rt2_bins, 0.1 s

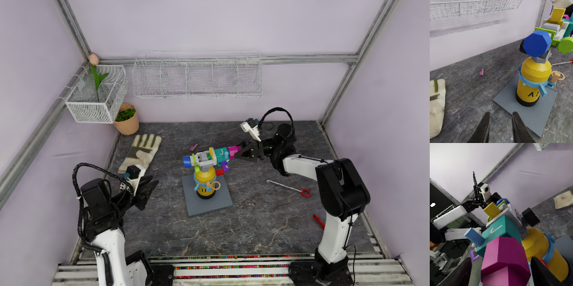R 345 -17 261, -24 97 1, 73 19 -65, 68. L 256 272 229, 76 -58 -29, -61 -79 -1, 23. Camera -110 67 878, 63 -2 -77, -2 -100 0

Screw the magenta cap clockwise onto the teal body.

0 128 128 127 137 91 126 67 128 128 128 128 128 128 193
